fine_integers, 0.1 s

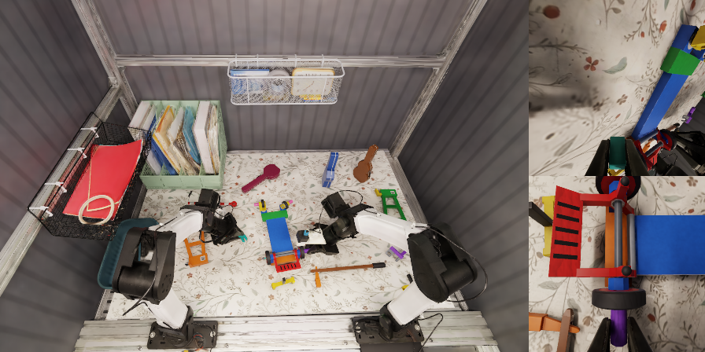R 238 -99 52, -9 55 -83, 99 15 -1, 13. L 301 150 52, 11 -59 -80, 39 -71 58, 12. Camera -107 67 894, 63 -1 -78, -2 -100 0
23849,-9927,5201,-17247,-19993,-5135,1328,30056,14960,5235,24320,5469,-312,1205

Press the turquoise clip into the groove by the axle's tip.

23847,-9929,5173,-17251,-19994,-5133,0,29823,14006,7624,23496,1965,1829,0
